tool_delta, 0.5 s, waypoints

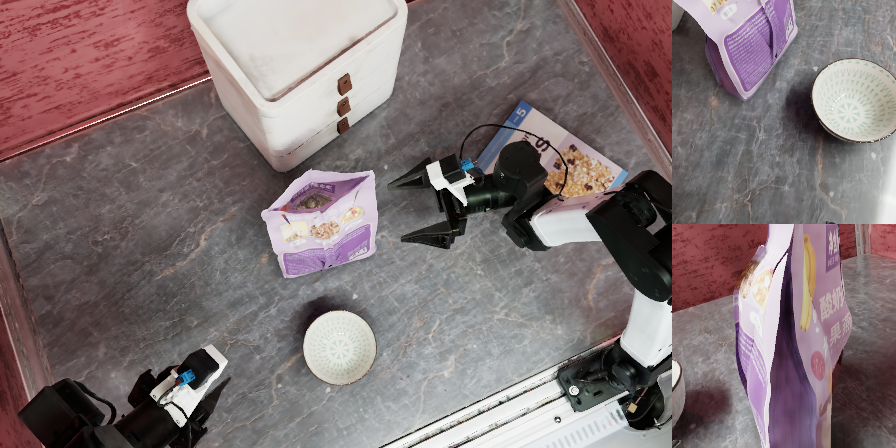R 116 911 256, -98 8 -19, -17 22 96, 91. L -152 801 1, 51 68 53, 73 -1 -69, 33. Camera 1018, 1 97 25, 100 -1 0

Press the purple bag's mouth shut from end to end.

R500501576503500500501 L500500500500500500501
